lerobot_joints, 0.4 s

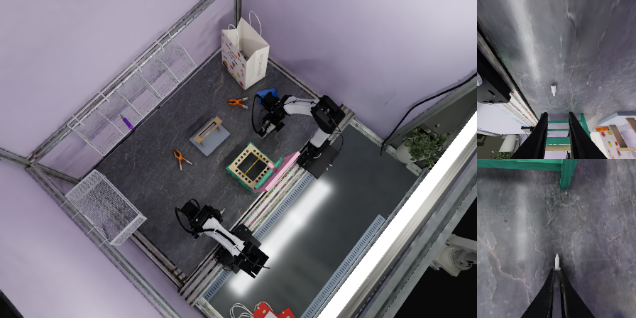R joints 2 91 44 -41 -24 -88, 244 -225 18, 3 41 -91, 100 0 4, 9. L joints 5 62 39 -67 18 -86, 149 262 81, 2 -31 -95, 100 0 2, 28. Camera -11 290 1498, 18 -20 -96, -74 -67 0
{"right_j1.pos": 2.4, "right_j2.pos": 90.6, "right_j3.pos": 44.2, "right_j4.pos": -40.7, "right_j5.pos": -23.7, "right_j6.pos": -88.1, "right_grip.pos": 10, "left_j1.pos": 5.3, "left_j2.pos": 62.2, "left_j3.pos": 39.4, "left_j4.pos": -66.7, "left_j5.pos": 18.4, "left_j6.pos": -85.8, "left_grip.pos": 31}

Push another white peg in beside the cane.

{"right_j1.pos": 2.4, "right_j2.pos": 91.1, "right_j3.pos": 44.1, "right_j4.pos": -42.3, "right_j5.pos": -24.6, "right_j6.pos": -88.0, "right_grip.pos": 0, "left_j1.pos": 4.8, "left_j2.pos": 62.2, "left_j3.pos": 38.6, "left_j4.pos": -67.4, "left_j5.pos": 17.9, "left_j6.pos": -86.9, "left_grip.pos": 31}
